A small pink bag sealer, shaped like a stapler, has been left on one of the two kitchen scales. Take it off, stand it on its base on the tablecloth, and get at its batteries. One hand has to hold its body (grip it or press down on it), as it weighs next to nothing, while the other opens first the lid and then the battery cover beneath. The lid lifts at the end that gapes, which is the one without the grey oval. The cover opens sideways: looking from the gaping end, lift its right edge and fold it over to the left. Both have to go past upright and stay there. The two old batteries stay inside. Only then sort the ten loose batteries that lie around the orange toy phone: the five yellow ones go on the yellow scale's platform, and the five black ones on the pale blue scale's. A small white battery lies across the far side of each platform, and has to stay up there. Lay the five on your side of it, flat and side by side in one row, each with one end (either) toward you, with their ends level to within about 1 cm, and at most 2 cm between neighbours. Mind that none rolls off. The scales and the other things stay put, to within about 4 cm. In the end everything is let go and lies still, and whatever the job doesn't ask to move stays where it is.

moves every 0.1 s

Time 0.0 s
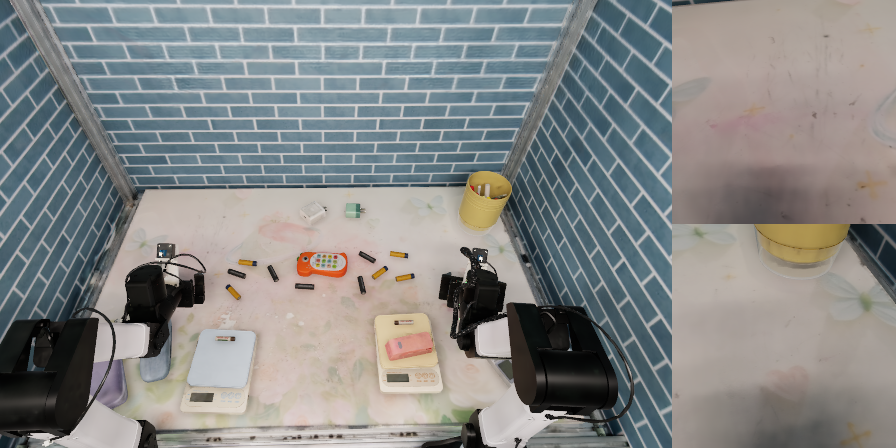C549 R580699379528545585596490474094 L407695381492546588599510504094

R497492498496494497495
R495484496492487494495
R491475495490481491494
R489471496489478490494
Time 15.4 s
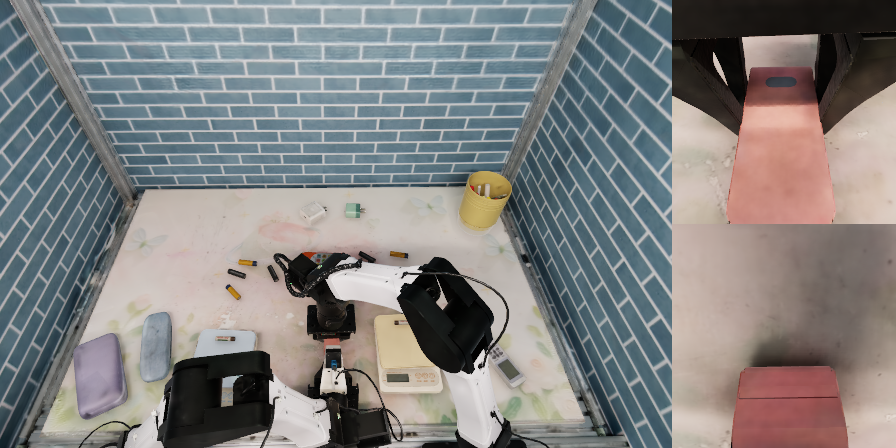C549 R496712347501600500600499502035 L496714333498540592600501502032

R499491505494501501500 L499504499
R498486509488500501500 L499504498
R497483513482500501500 L499504498
R500481516480500501500 L500504496
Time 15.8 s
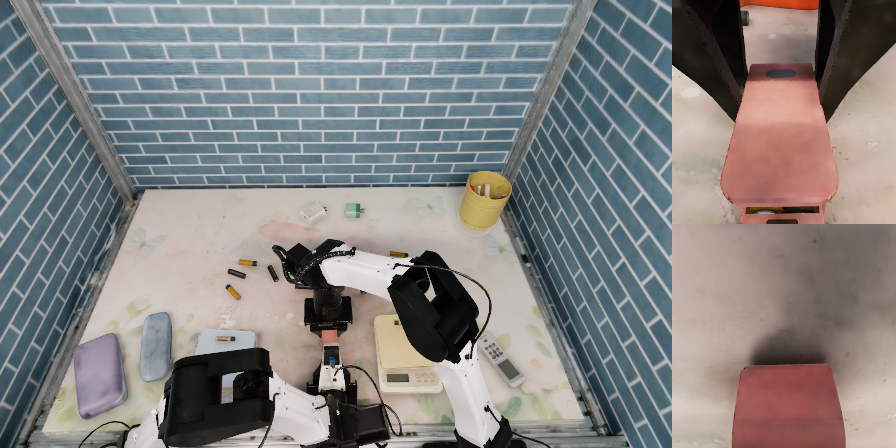C549 R495711348503599490600498503035 L496714335496540592600500504032

R502483519481501501500 L501504495
R504485522482501502500 L502504493
R504490526489502502500 L503504493
R504495528496502502500 L503504493
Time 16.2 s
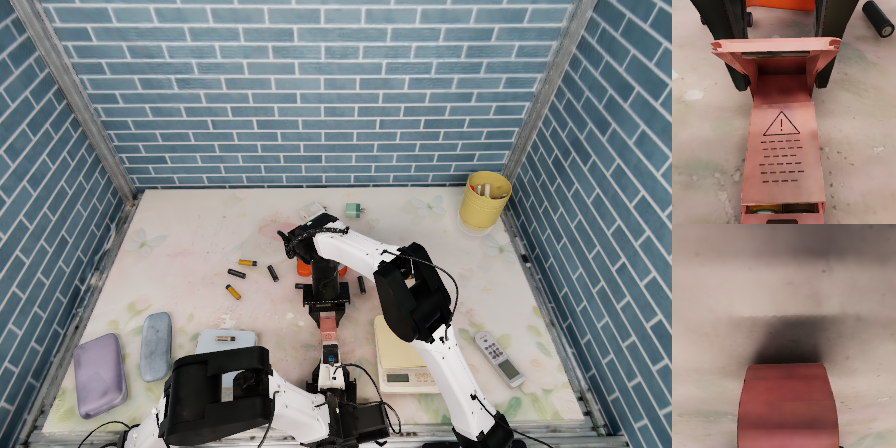C549 R494707353504594465600498504035 L495714336496540592600501505032

R504498529502502502500 L502504493
R504501525504501502500 L502504494
R504504525505501502500 L502504494
R503507525506501501500 L502504495
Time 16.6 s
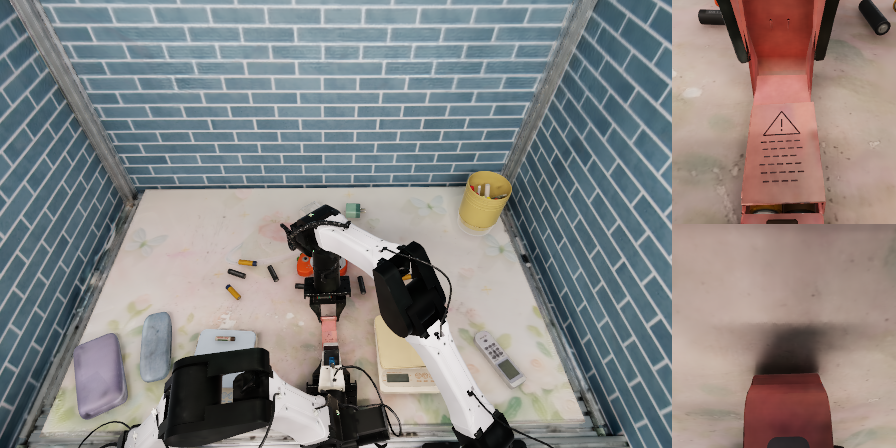C549 R494706356503593463600498503035 L495714335496540592600501504032

R502508525506501501500 L501504497
R502510525506501501500 L501503498
R502512526506501501500 L501504498
R502513526506501501500 L501503498
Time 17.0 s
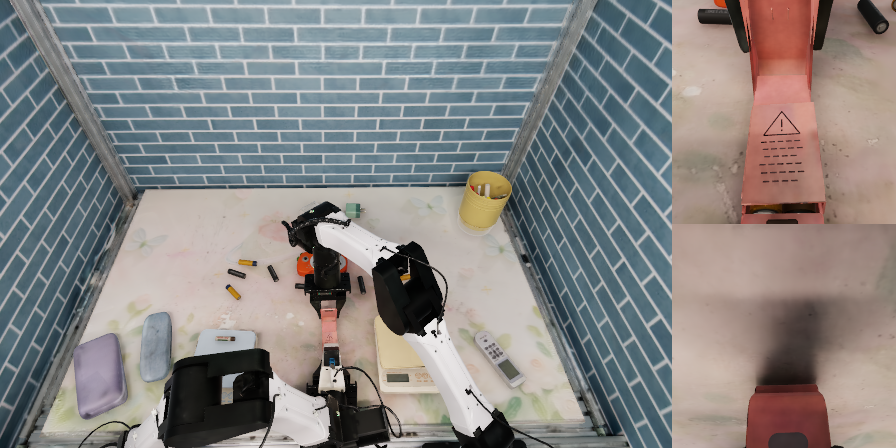C549 R494706358503593462600498503035 L495714334497540592600501503032

R502512524506501501500 L501503498
R502512522507501501500 L501503498
R502511519507501501538 L501503498
R502511518506501501538 L501504499
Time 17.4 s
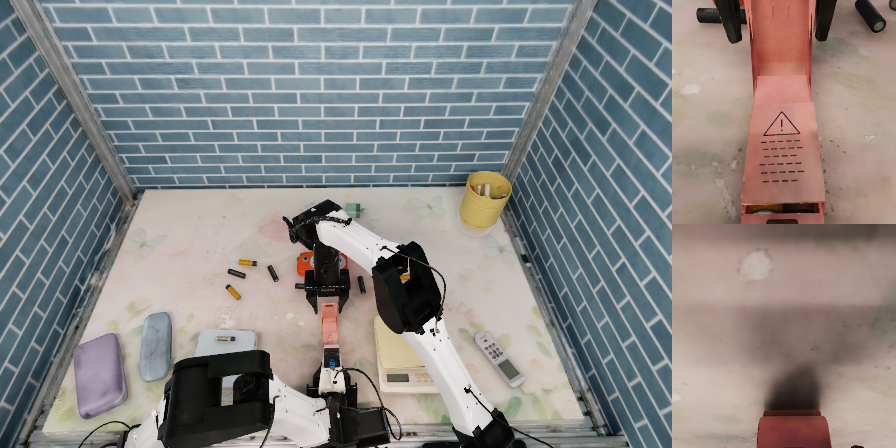C549 R494708362501594467600500503061 L496714333497540592600501503032

R503508511503501500521 L500503500
R502506503 L499503503
R501504499 L499503503
R500501498 L499503502
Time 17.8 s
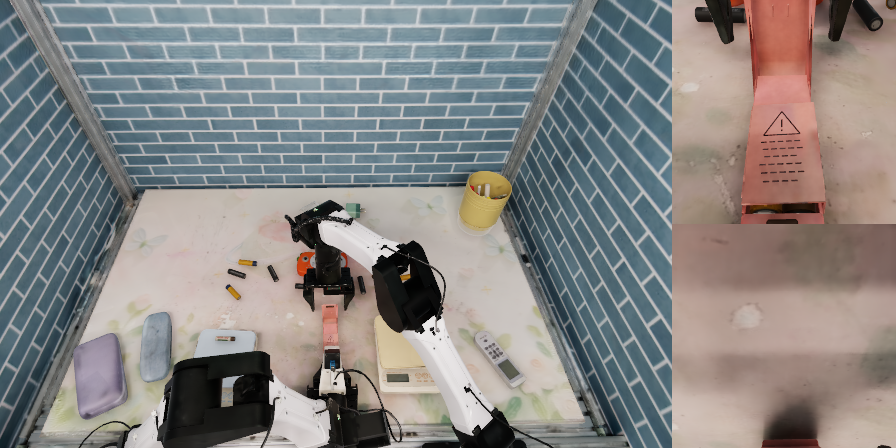C549 R494710365501595469600499502072 L496714333498540592600501502032

R500499498 L499503502
R500499498 L499503502
R500499498 L500503502
R500499498 L500503501
R500499498 L500503501
R500499498 L500503501
R500499498 L501503501
R501499498 L501503500
L501503500
L501503500
L500503501
L500503501
L500503501
R499487488505500500519 L501503500
R497474478510500500519 L501503500
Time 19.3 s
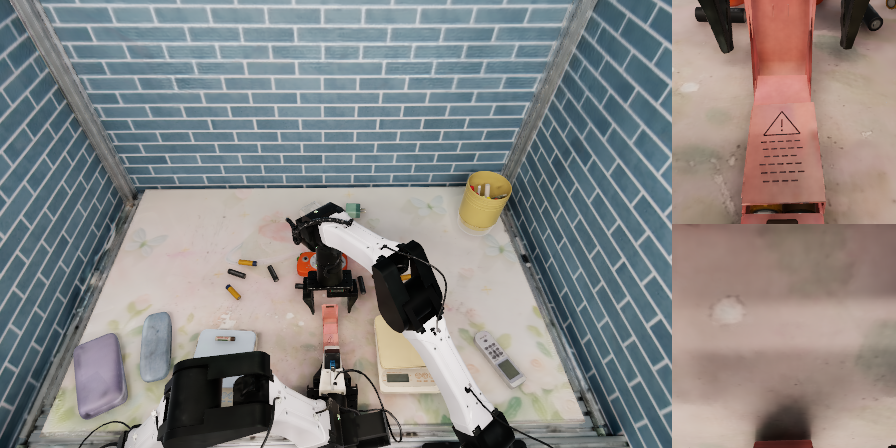C549 R497711361504594467600497502085 L496714333498540592600501502032

R496466471515500502510 L501503500
R488460473521500505500 L500503501
R487467476522501505500 L500503501
R489478479521502504500 L500503501
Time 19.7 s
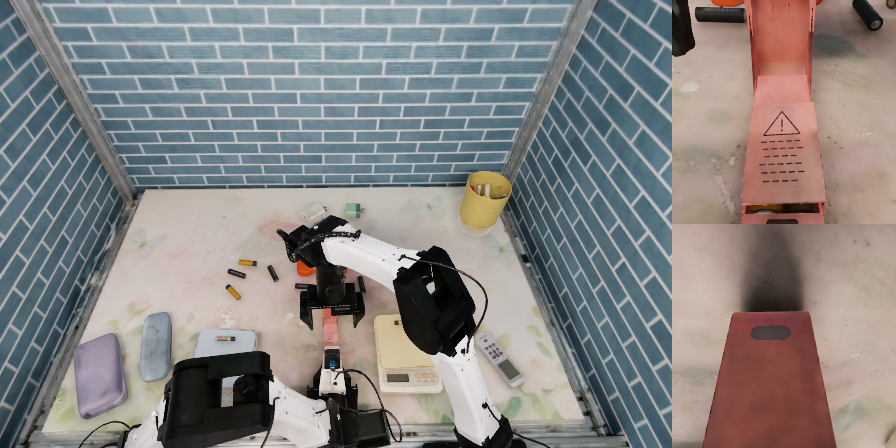C549 R497700347504598479600497504090 L496714333498540592600501502032

R491485480520503503500 L501503500
R492491491515503503470 L501503500
R491492503512503504470 L501503500
R491494512509503505460 L500503501
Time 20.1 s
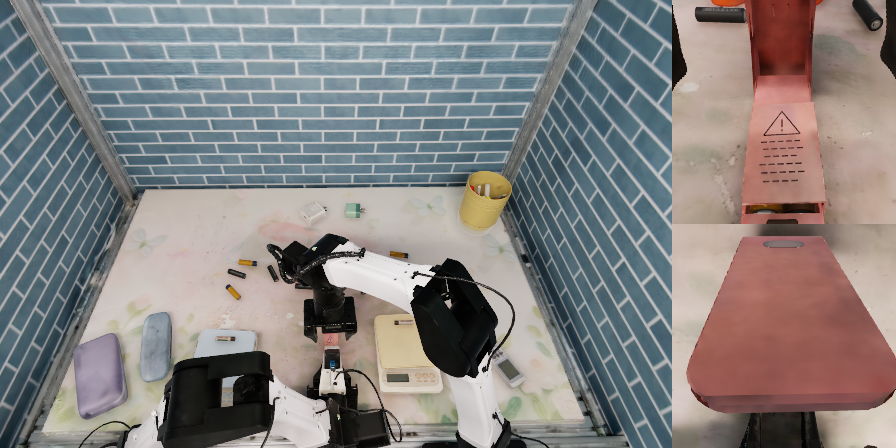C549 R496698340504599488600497504055 L496714333498540592600501502032

R494496511507502503467 L500503501
R495495509506502503479 L500503501
R495494509506501503495 L501503500
R496494507505501503500 L501503500
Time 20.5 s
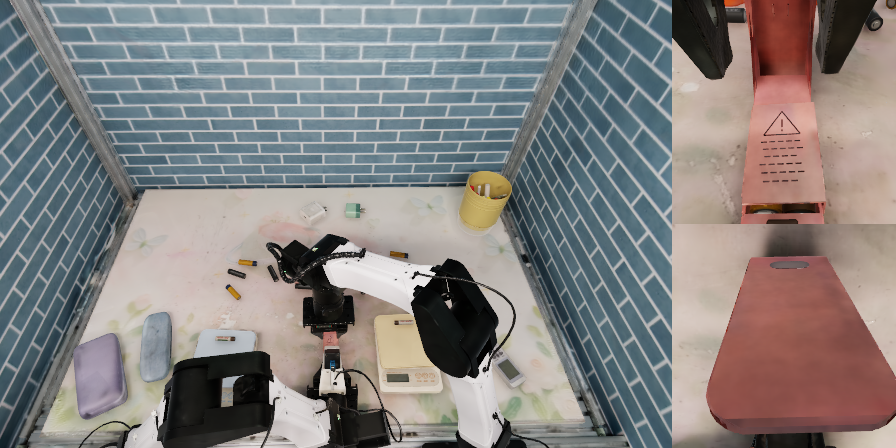C549 R495698342502600492600498503029 L496714333498540592600501502032

R497495505503500502500 L501503500
R499498502 L500503501
R500503514503500500500 L500503501
R499507528506500500500 L500503501
